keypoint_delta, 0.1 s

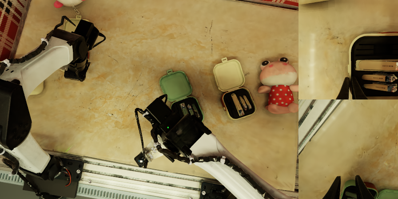R 50 662 -11, -13 99 -10, -58 1 82, 23. L -272 723 241, -34 94 3, 7 -1 100, 3. Camera 750, 0 98 18, 100 0 0

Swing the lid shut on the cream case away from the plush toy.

R500500500497500504503500496 L501477498498501494499500503
